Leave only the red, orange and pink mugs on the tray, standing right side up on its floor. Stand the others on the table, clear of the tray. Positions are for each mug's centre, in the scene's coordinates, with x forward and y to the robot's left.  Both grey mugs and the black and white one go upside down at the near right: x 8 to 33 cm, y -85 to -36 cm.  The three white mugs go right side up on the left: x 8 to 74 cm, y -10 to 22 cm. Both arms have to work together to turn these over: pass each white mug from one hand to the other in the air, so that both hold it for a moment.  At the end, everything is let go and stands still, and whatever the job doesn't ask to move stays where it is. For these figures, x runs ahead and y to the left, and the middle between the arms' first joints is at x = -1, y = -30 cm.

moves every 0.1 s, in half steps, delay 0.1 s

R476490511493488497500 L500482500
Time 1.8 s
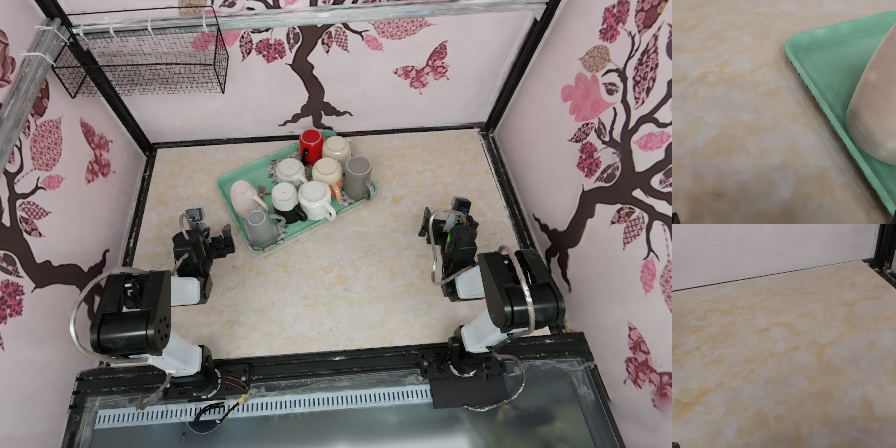C559 R570714387505528596599510491094 L409722378488545588599499514093

R449482524484478491500 L500464500
R428466537479468489500 L504444500493504501500
R413456542478462486500 L508428506487508501500
R435480525477470488500 L508444506487508501500
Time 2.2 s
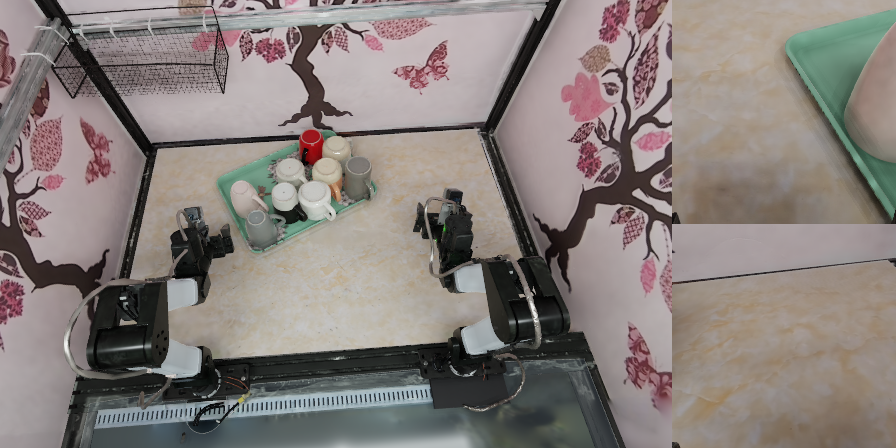C559 R562708393495532595600507503094 L409715378488547588599500514093

R437498517470470488500 L515464495476512501500
R435498516467468486500 L522482483467514501500
R443486517477472488500 L521482487471512501500
R434478522477468488500 L524464489475512503500
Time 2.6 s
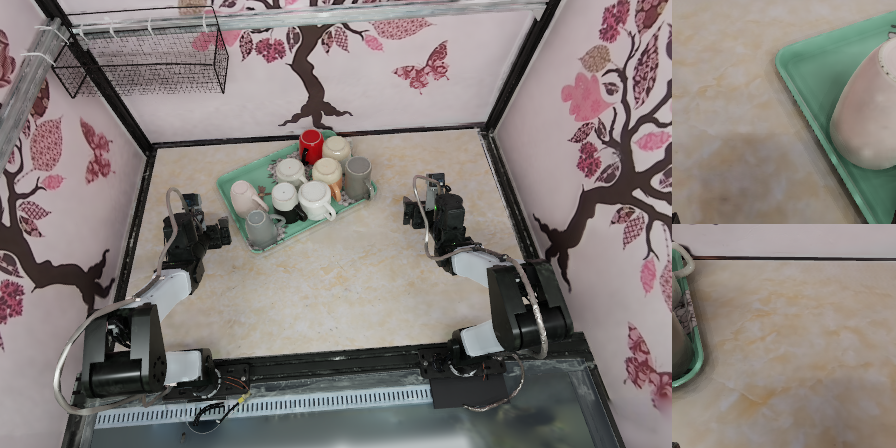C559 R552705397484544589599502517094 L411709379492555583600501510093

R431490519471466486500 L530462486473514502500
R439494516474472489500 L525468487478512501500
R435488516474468489500 L528460486478512501500
R431492514470466488500 L532462481473514502500
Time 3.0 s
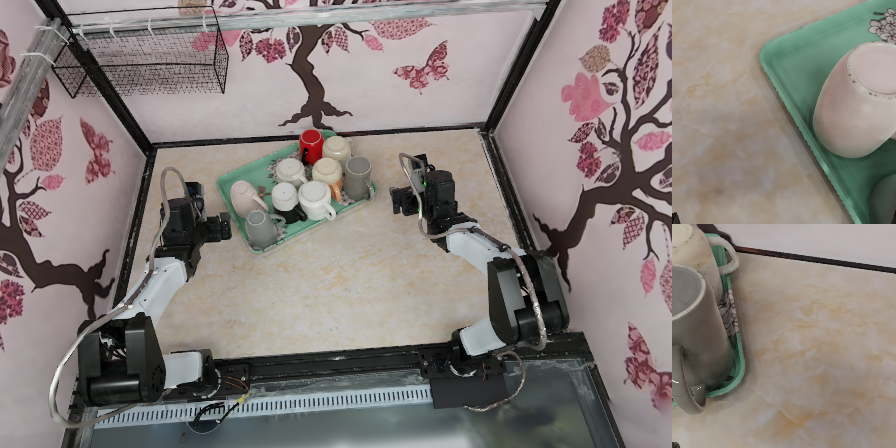C559 R543702401475553581595499530094 L414704378495564577600502505093

R442492515474472489500 L528464486478512501500
R435484514475468487500 L530460485478514501500
R433488509471466486500 L535470478471514503500
R442490508476470490500 L532478481475512503500
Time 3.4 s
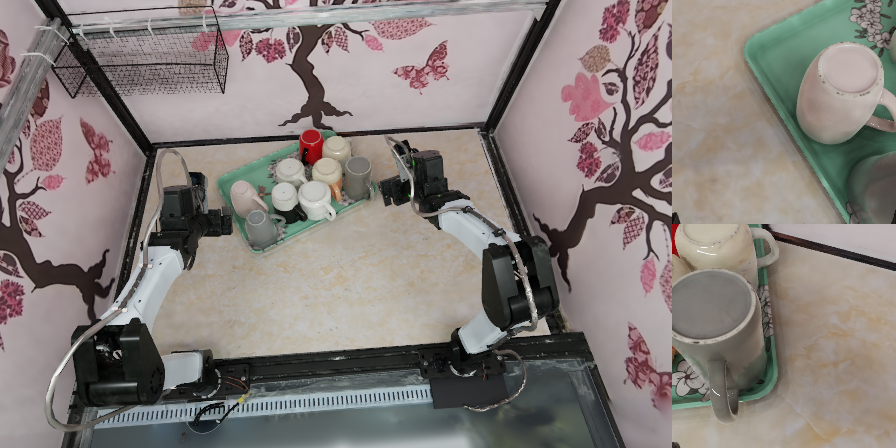C559 R532698407467564569589498545094 L420696377500572569600503497093

R436488508474468489500 L538482481473512502500
R435490505470466488500 L541490476469512502500
R443490506474470489500 L535492480473510502500
R464496492481478494500 L540490478473510502500
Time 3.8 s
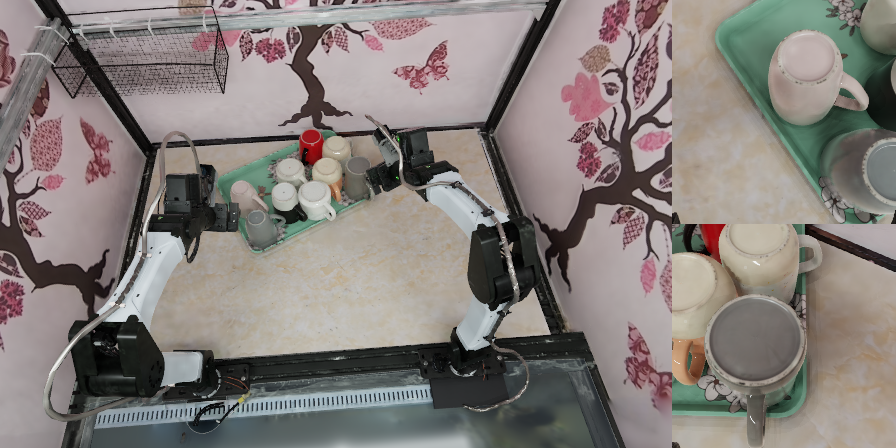C559 R523695411461571558582498557094 L426694376504579561600502491093

R489510476484488496500 L544498473471512503500
R496510479488494497500 L552502474468512504500
R494502489494496500500 L547504476471510503500
R492498492496496500500 L537508474473506502500
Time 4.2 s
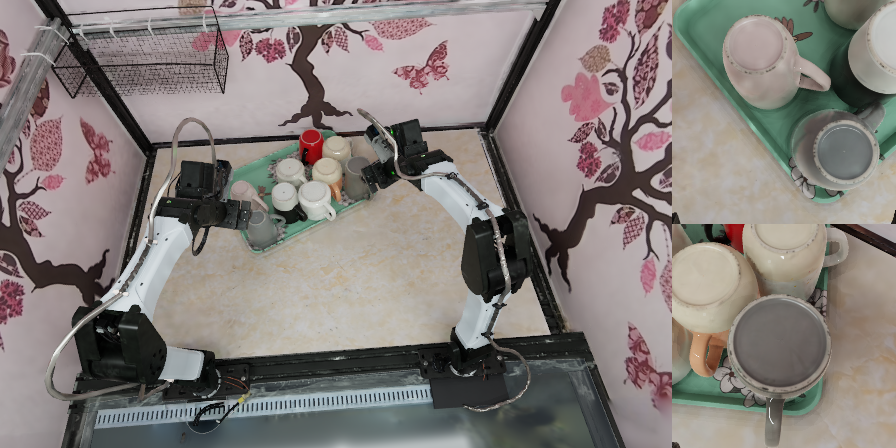C559 R523697409462575554581499559094 L434693375508586551598501483093

R493496495 L517506479480502502500
R493494497 L514506482482500501500
R494494500 L513502484486500503500
R494498500 L518502488487500501500
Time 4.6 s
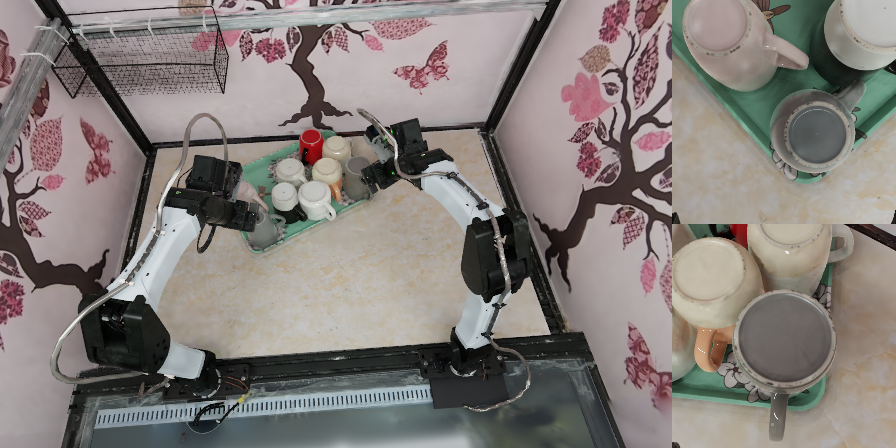C559 R522696408461576552580500560094 L437695373508590543598500480093

L518502488487502501500
L515502489487500501500
L515502489488500502500
L514500488489500500500
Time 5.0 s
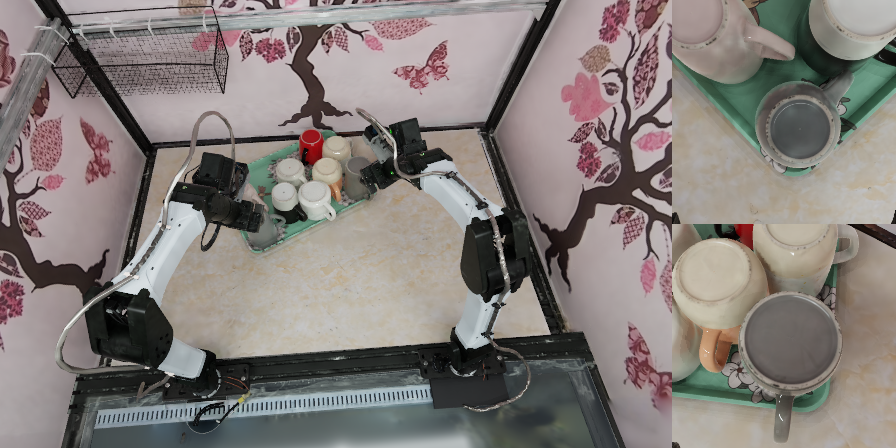C559 R522696408460576552580500561094 L440696372509592538597500477093

L508498490493500501500
L503498493494498500500
L502496494
L502496496
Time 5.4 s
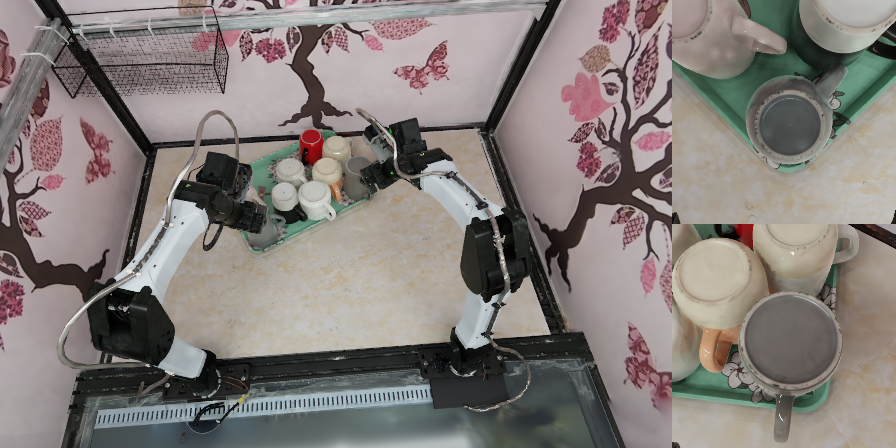C559 R522696408460576552580500561094 L441696371509593537597500477093

L502496496
L502496496
L502496496
hold
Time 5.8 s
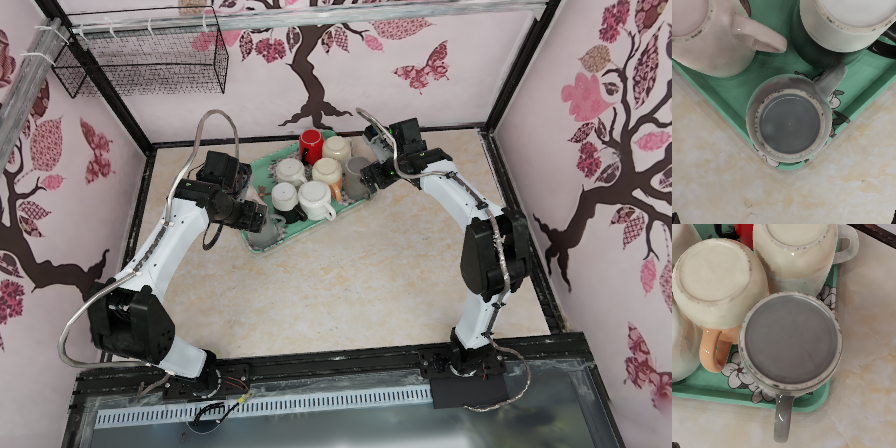C559 R522696408460576552580500561094 L441696371509593536598499478093

hold
hold
hold
hold
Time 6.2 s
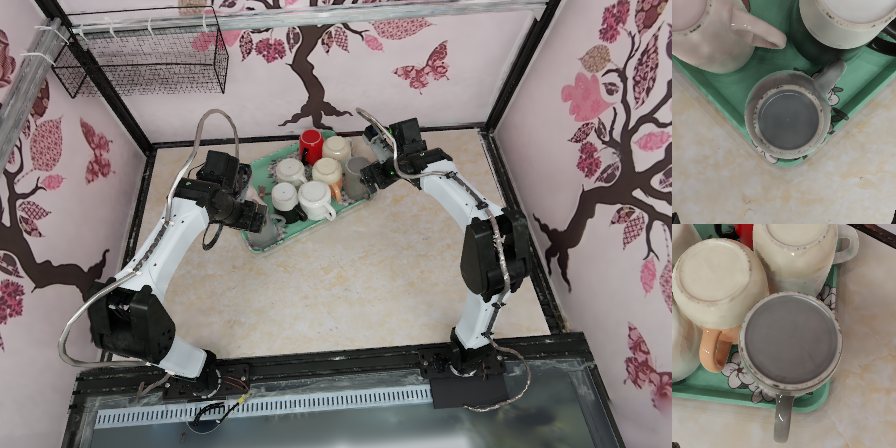C559 R522696408460576552580500561094 L441696371509593535598499478093

hold
R499510513 L504512510
R497522523 L507524518
R486542538 L509550530
R477556545 L511568537
R468562550 L510582539
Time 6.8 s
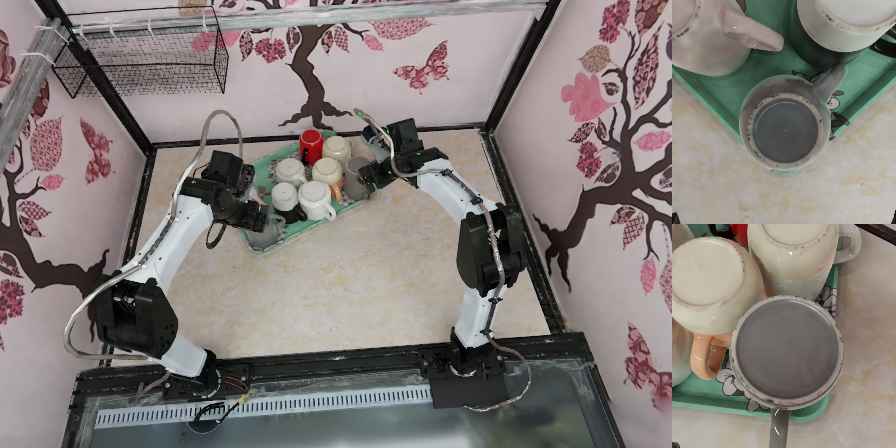C559 R520704413461577550579501561094 L442703374508594533598499478093

R463558552 L508590538
R464548550506502502500 L508580538506500500500
R469540548507504503500 L508570538509500499500
R478528541508506501500 L508554534509500499500
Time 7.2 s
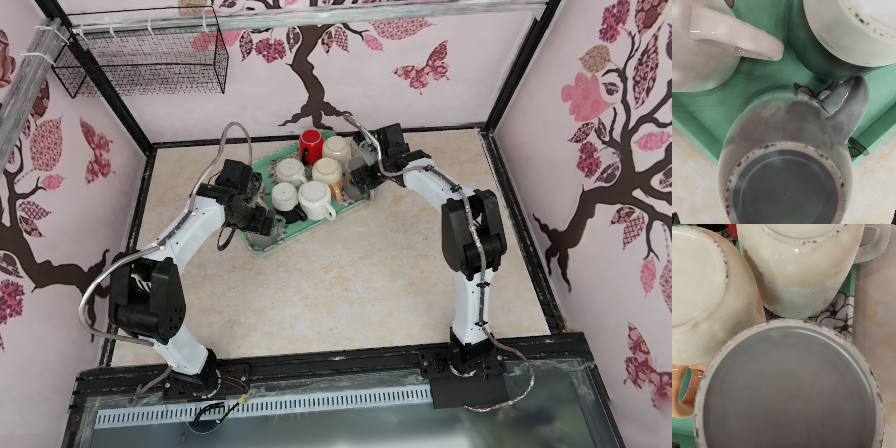C559 R515713419460577549579502562094 L443714377508594532598499478093

R483522534506506500500 L505546530509500499500
R488514528506504500500 L502534520506500500500
R491508520504504500500 L499528513
R496504514 L498518506
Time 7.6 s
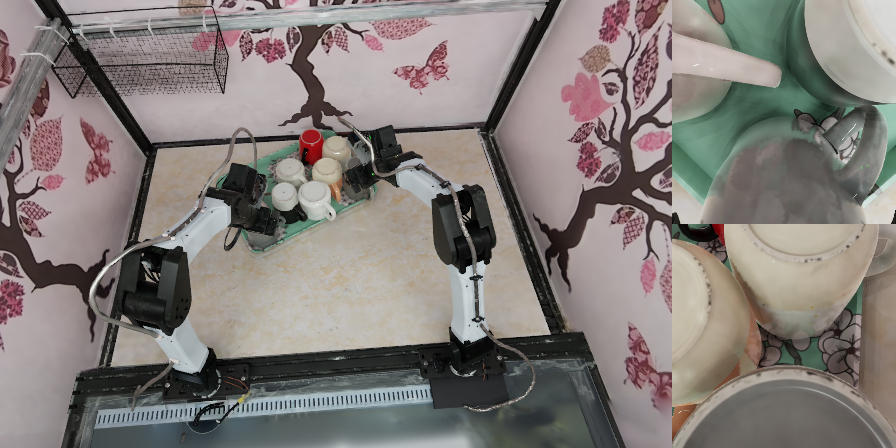C559 R512716422460576551579501562094 L444719381509593534597499478093

R501502509 L497516501
R501502507 L496514498
R502504505 L496514498
R502504505 L495516496
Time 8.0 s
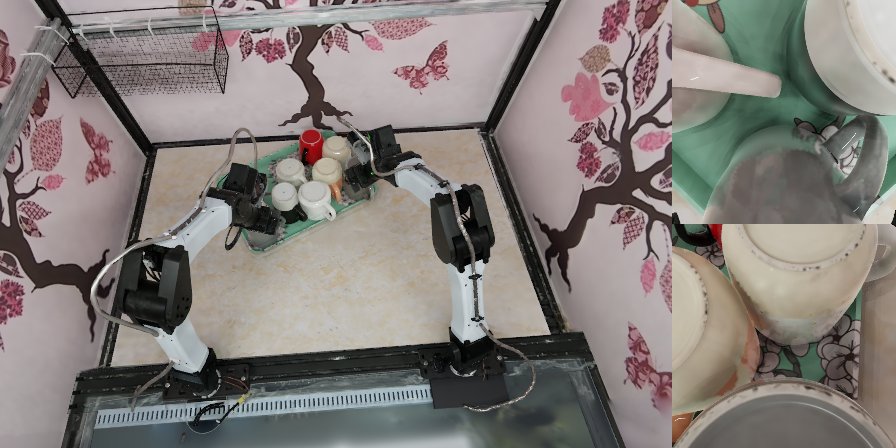C559 R512716423460576551579500561094 L444719382509593535597499478093

R500504504 L495516496
R501504503500502500460 L497512497499500502460
R500502500500502500460 L496506498502500501460
R506502502501502498460 L499502502502500501460
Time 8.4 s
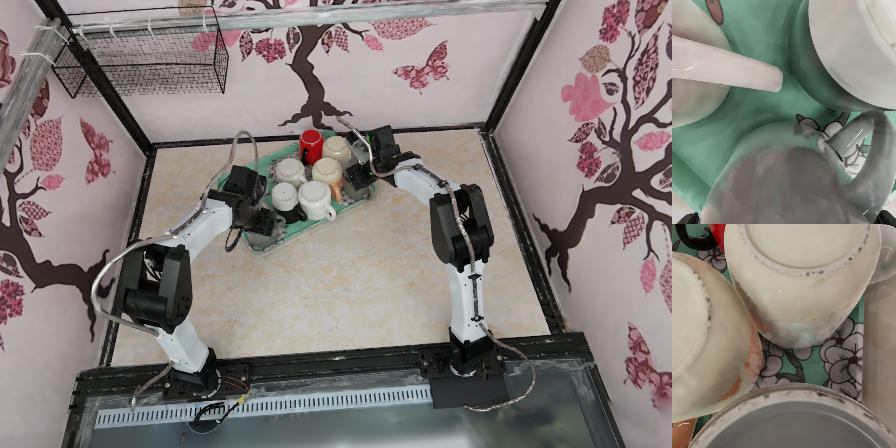C559 R511716423460576552579500561078 L444721381508593535598500478073

R506502502500502500460 L500502500501500498460
R504502502500502500460 L500502500501500498460
R504502502 L500502500501500498460
R504502502
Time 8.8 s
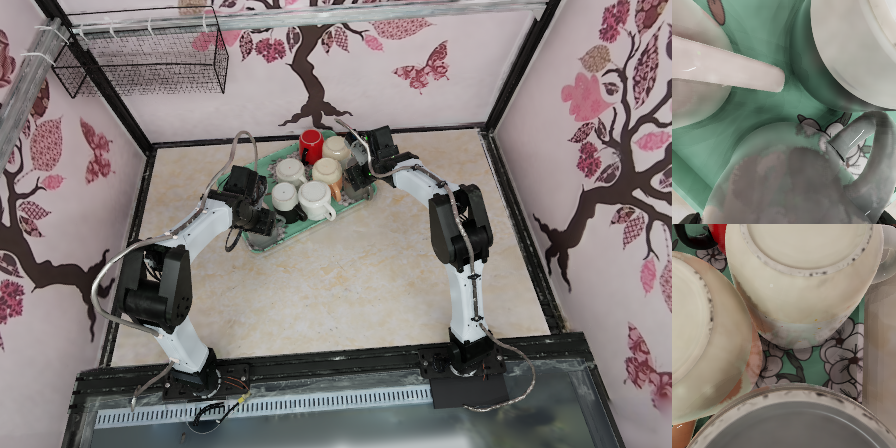C559 R511716423460576552580500561078 L444721381508593535598500478073

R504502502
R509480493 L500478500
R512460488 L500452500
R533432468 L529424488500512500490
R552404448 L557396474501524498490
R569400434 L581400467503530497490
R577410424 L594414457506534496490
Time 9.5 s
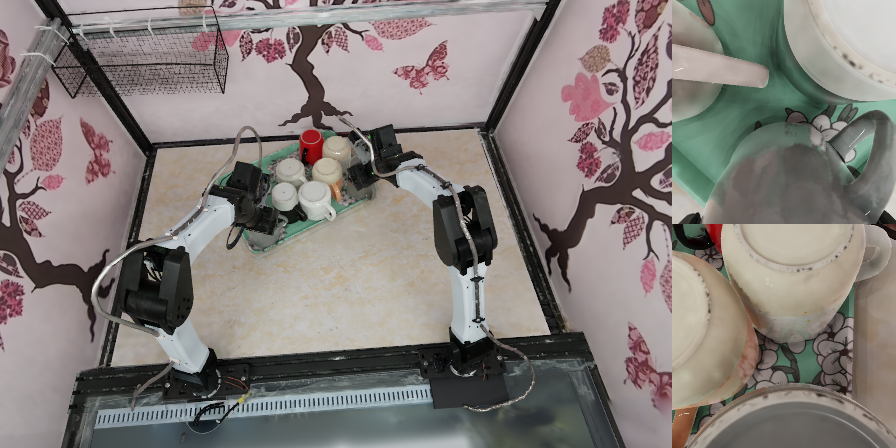C559 R516705419459573555580500560063 L452715378510594532595501469073

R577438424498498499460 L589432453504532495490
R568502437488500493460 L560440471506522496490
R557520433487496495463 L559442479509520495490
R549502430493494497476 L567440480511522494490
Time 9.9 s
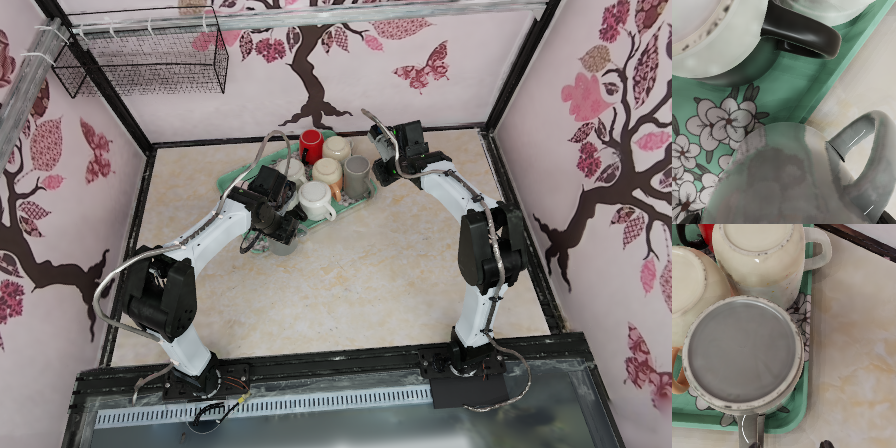C559 R528705412463576554583500556001 L463714371513595527590500457073

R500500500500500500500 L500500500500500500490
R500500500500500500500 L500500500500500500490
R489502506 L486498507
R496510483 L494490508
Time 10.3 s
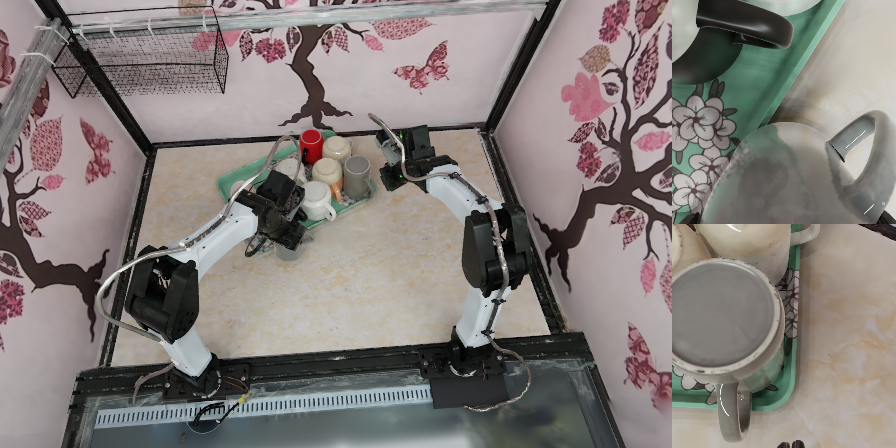C559 R530704413464576555583499555000 L464716369513596525589500455073

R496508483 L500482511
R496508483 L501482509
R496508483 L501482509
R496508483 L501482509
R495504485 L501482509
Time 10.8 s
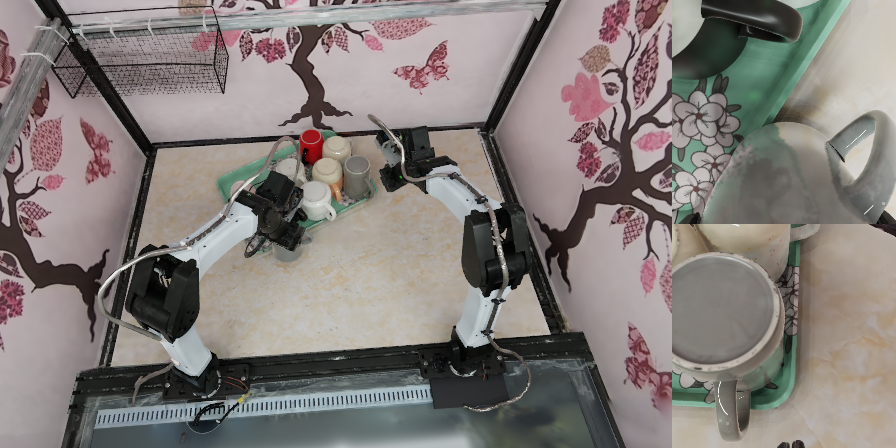C559 R530706412465576554583499555000 L464716369513596525589500455073

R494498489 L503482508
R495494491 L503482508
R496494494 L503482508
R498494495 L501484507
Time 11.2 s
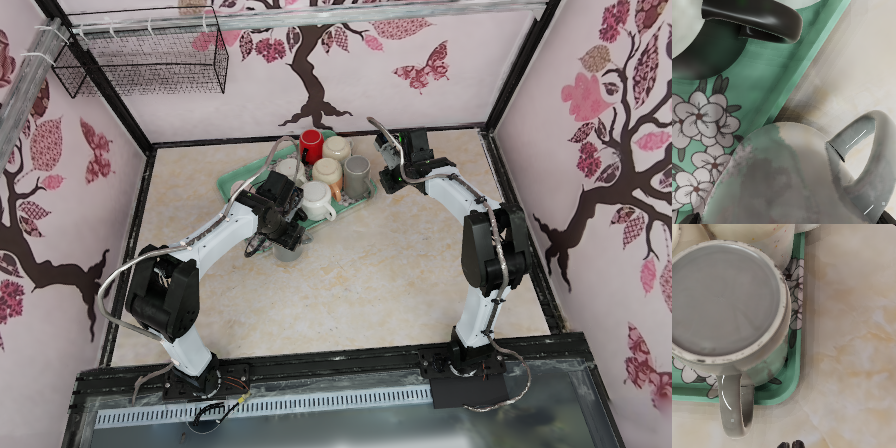C559 R530706411465577553583500556000 L464716369513596525589500455073

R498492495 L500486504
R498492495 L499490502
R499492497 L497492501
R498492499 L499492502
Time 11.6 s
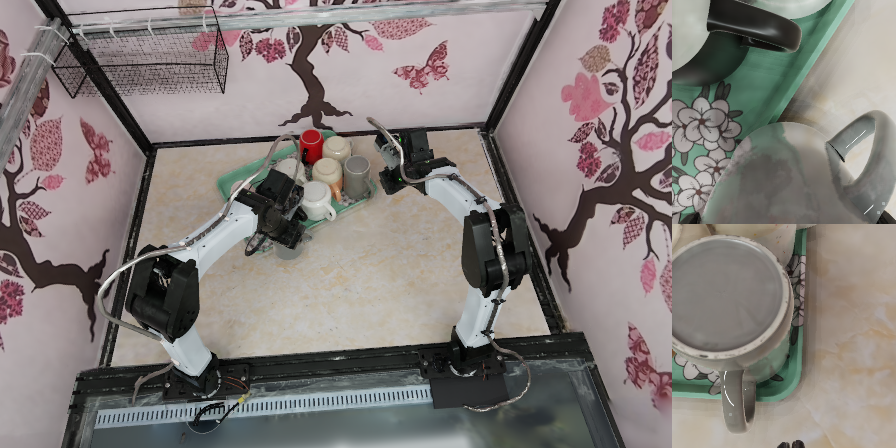C559 R530706411465577553583500556000 L464715370513596526589500455073

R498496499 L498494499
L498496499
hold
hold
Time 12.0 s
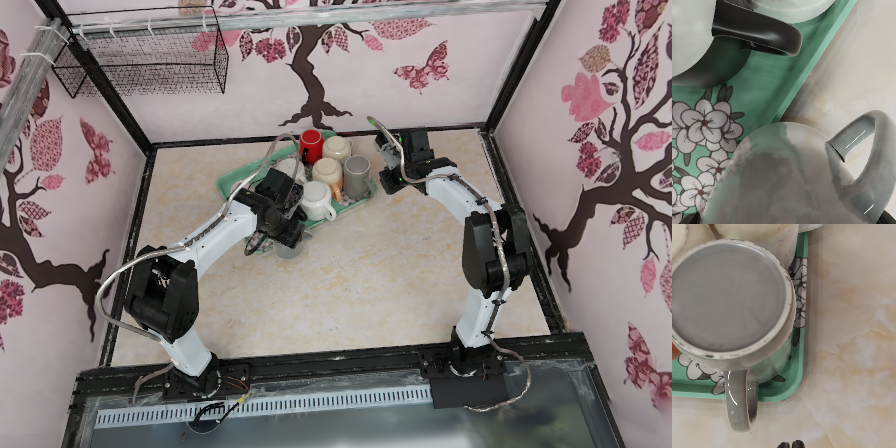C559 R529706411464577553583500556000 L464714370514595527590500455073

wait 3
R484492502500490500528 L519494491500506500490
R466486503499482502528 L537484483501512498490
R454478507499476502540 L561474474503518499490
R447474512501474503540 L581464467503524497490
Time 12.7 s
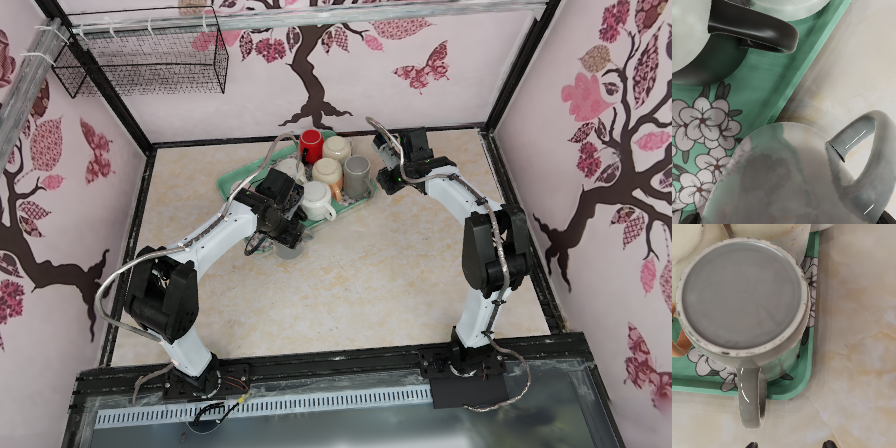C559 R526703410460576551579501561037 L467713369514596526588500453073

R452490512497474501540 L583464468504524495490
R469514507494482498537 L579468466503524497490
R485528505491490496522 L577472465502522496490
R494528504493494497509 L581474462502524496490
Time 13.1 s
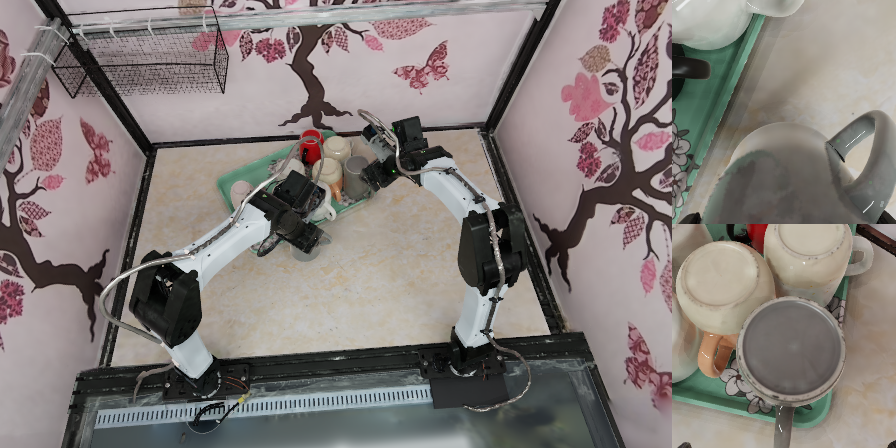C559 R521699410455575548573500568092 L480707364519594527581500442073

R496522509494498498500 L585478462502524496490
R495518511 L587488463501524498490
R496518514 L587496463500524500490
R498516510 L589510464497524501490
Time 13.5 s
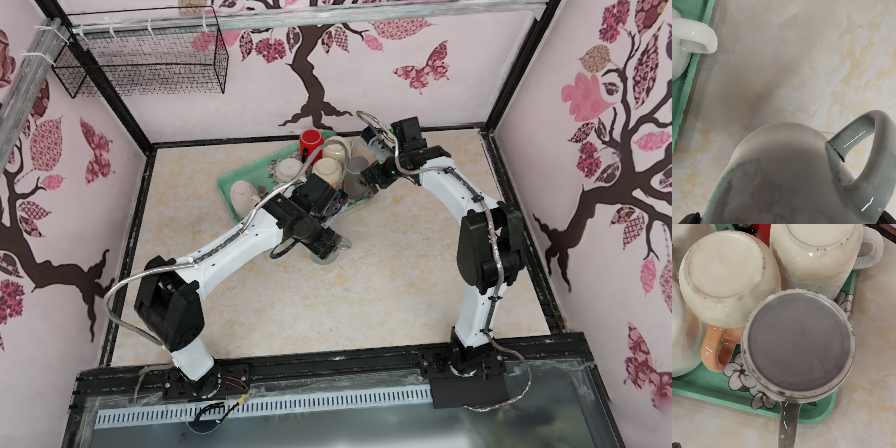C559 R520700411455576547573501569092 L493700358526593527573500431073

R498510506 L589524464497524501490
L586530465497524501490
R499496502 L586542467497522501490
L587550469500522500490
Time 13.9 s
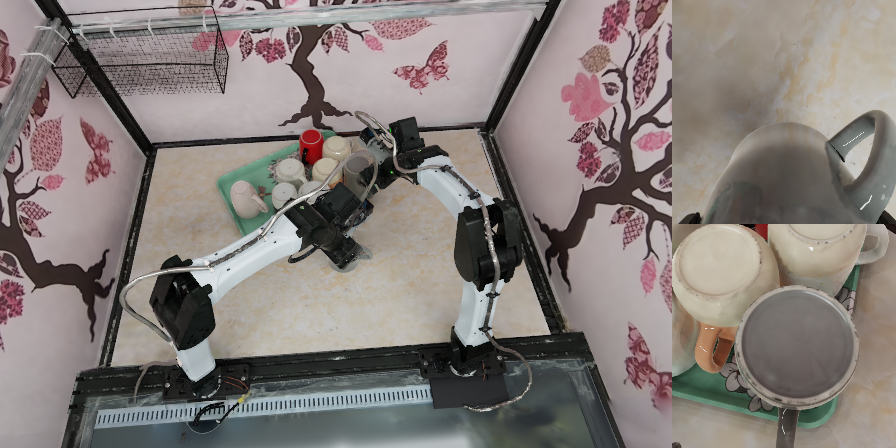C559 R520701411455577546572501569092 L505701352529593524564500423073

L579552477501518498490
L564558488501512498490
L549558497502508496490
L538558503502506496490
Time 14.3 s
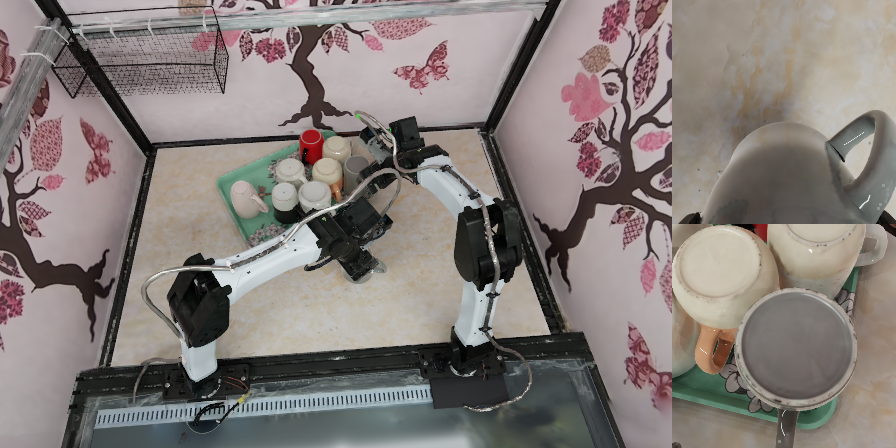C559 R520701411455577546572501569092 L513707349530593521558500419073

L528556501
L524560495
L520560493
L518560493
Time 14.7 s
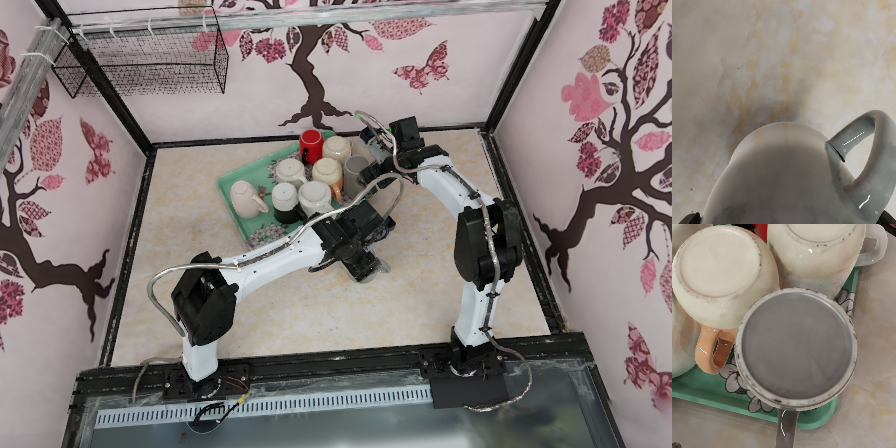C559 R520701411455577546572501569092 L514711349532592522558500419073

L518558493
L516556492
L518554493
L516554492
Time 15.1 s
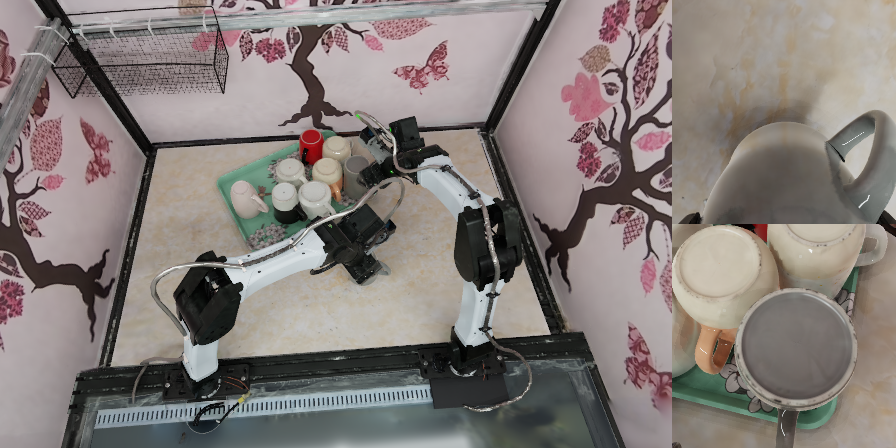C559 R520701411455577546572501569092 L515713349532592522558500418073

L516548494
L514544493
L512540492
L512540492
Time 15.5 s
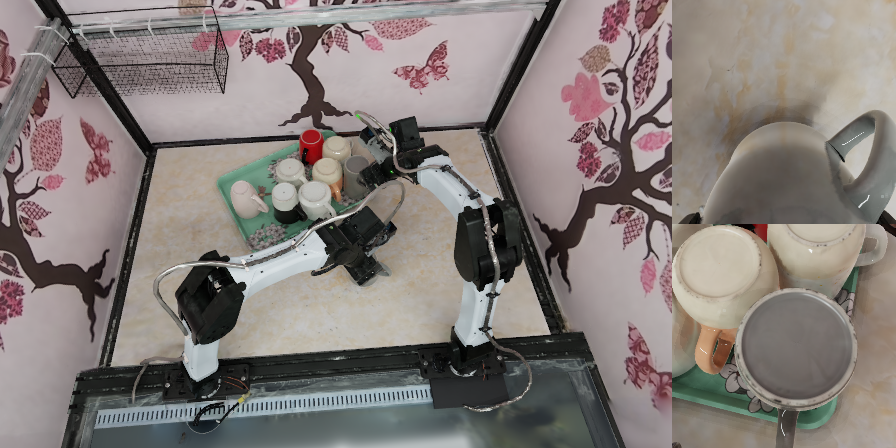C559 R520701411455577546572501569092 L515714349532592522558500418073

L510540491
L508536492
L504522495
L504504500
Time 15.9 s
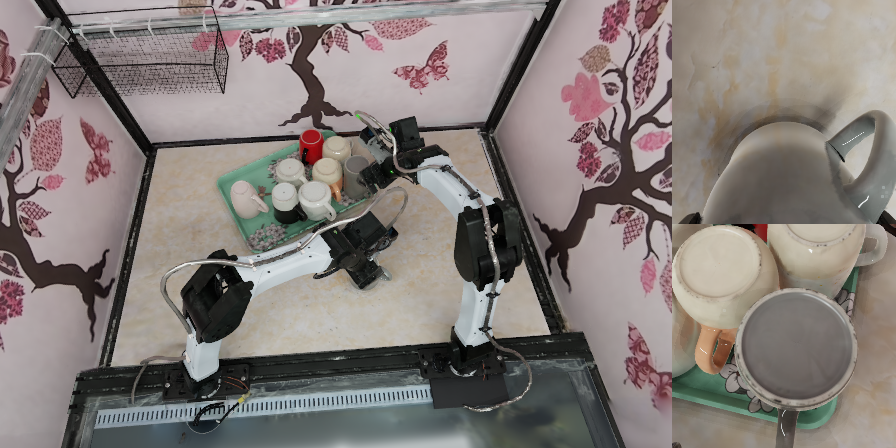C559 R520701411455577546572501569092 L516720348531593521556500417073

L504494502
L502494501
L500496500
L500496500
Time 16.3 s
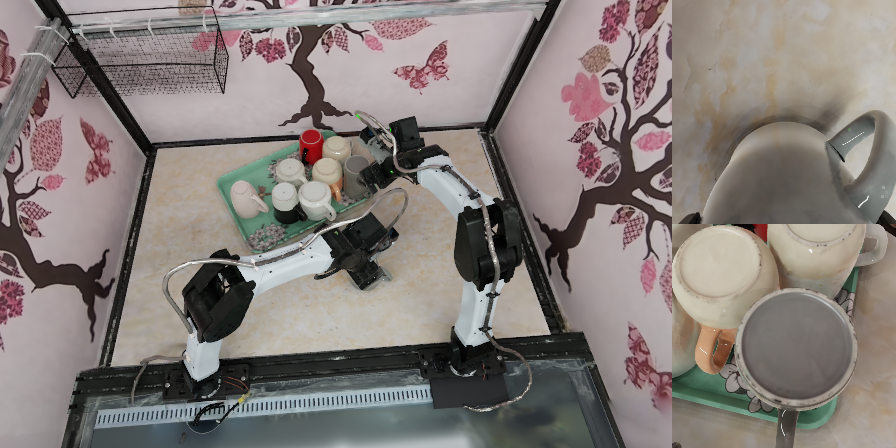C559 R520701411455577546572501569092 L517720348531593521556499417073

hold
L500496500
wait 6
R494510515502500501500
R489520532504502502500
R477540545
R466558551
R460558553
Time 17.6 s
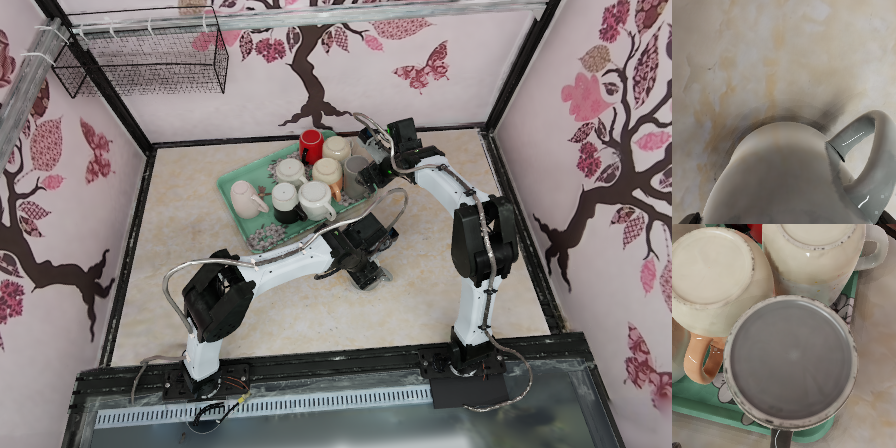C559 R517709415455577545572502570092 L517720348531593521557499418073

R460548553
R468532550506504500500
R475522548508504501500
R486512539506506500500
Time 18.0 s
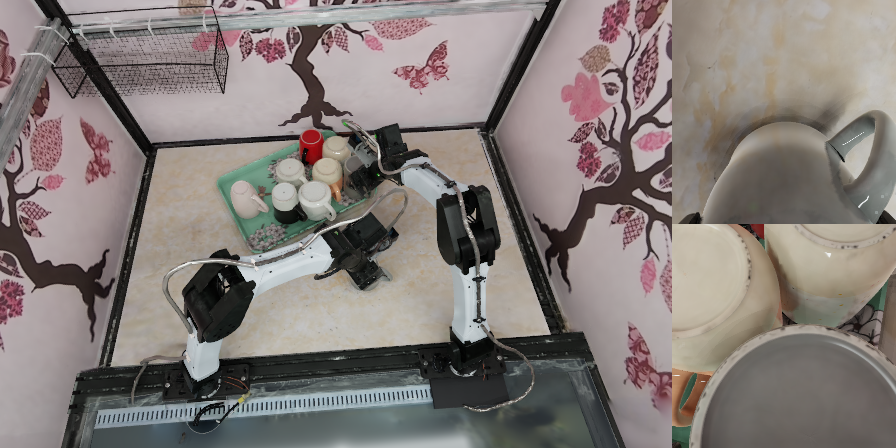C559 R512716419453577544571502571092 L517720348531593521557499418073

R491508531504506500500 L502496501
R496502524504506500500 L502496501
R499500519503506497500 L502496501
R499500517503506497500
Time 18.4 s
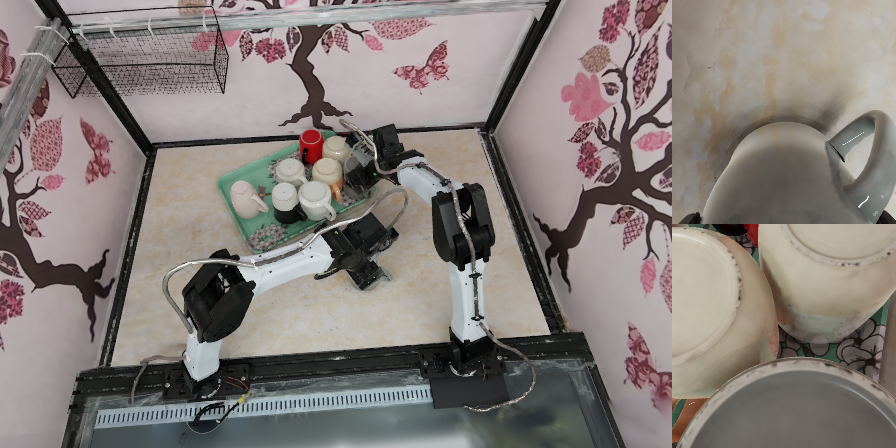C559 R511717421453576545571502570092 L517720348531593521557499418073

R502500516503506497500
R502500516
R502502516
R501502513501504498460 L500498500503500499520
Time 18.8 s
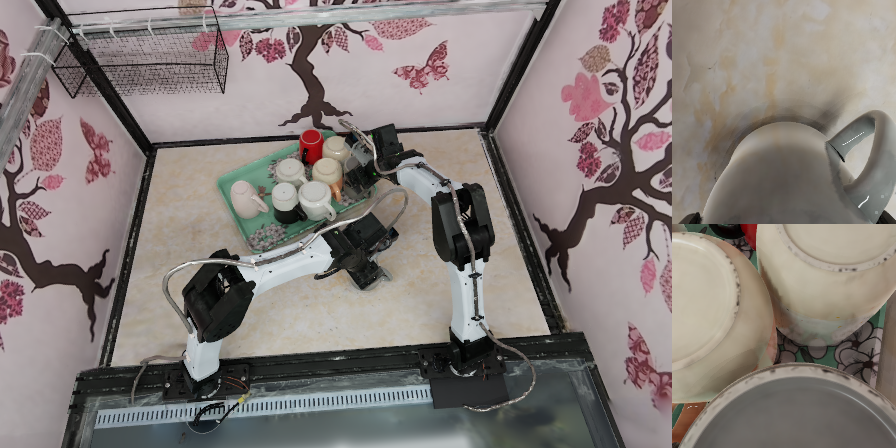C559 R511716422454576547572501570092 L517720348531593521557499418073

R501502509501502498460 L500498500503500499520
R500502504500502500460 L500500500503500499519
R504502502500502500460 L498504499
R504502502500500500460 L494510498
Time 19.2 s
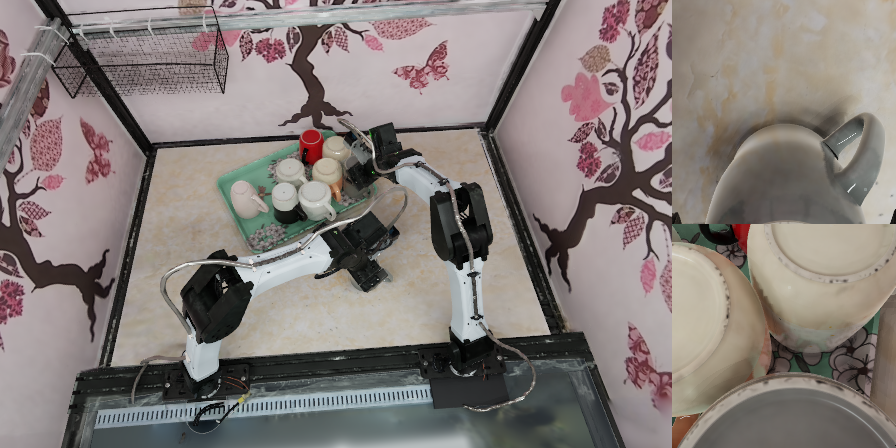C559 R510717423454575547572501569078 L518718349533592522556499417092

R504502502 L493512497
L483484489
L474456485497498503500
L472454484
R504488495 L454446485497492501500
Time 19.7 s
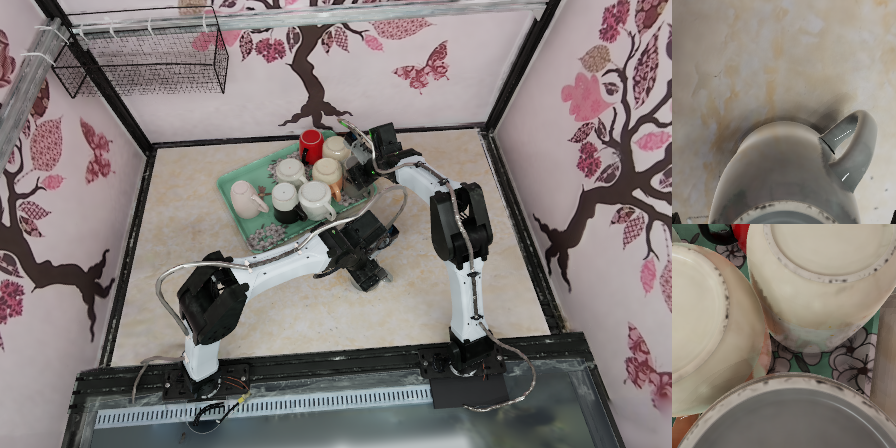C559 R510717423454575547572501569078 L516712348535591523557499418092

R506474492 L438450492499486502500
R510462487 L423450492497480501500
R508462486 L431474495496482505500
R522444474500500500490 L420488503495480507500
